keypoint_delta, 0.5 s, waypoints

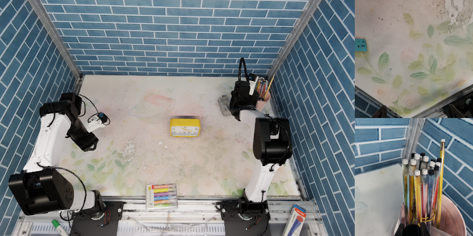R 401 770 631, 66 34 68, 75 -27 -60, 15. L -351 749 333, 0 100 0, 76 0 -65, 63. Camera 909, 2 85 52, 100 -2 0

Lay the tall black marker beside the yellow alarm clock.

R483433502503499497496501502 L500500500503500497496500503
